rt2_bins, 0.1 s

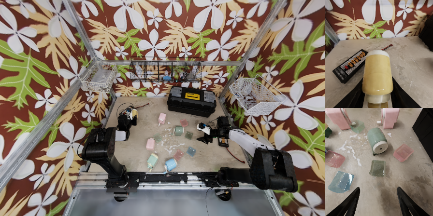R 272 -211 83, 25 65 -71, 93 -37 -1, 77. L 442 306 81, 91 -8 -40, -9 -100 0, 47. Camera -44 63 795, 63 0 -78, 0 -100 0

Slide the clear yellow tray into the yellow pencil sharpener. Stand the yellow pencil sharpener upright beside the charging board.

0 128 128 128 128 128 128 45 129 128 126 128 133 128 254
